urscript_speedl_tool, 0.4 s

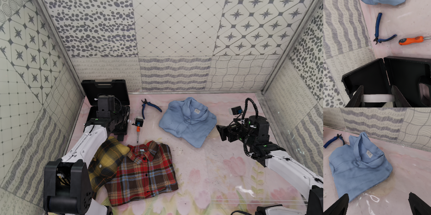R 291 719 493, -32 48 82, 93 0 37, 91. L -179 700 552, 22 62 75, -26 78 -57, 43. Camera 893, -1 77 64, 100 1 0

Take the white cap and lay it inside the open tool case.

speedl(in_tool([-0.008, 0.004, -0.003, 0.00, 0.00, 0.03]), a=5) # right
rq_move(5) # right
speedl(in_tool([-0.089, 0.046, 0.041, -0.37, -0.28, -0.15]), a=5) # left
rq_move(150) # left
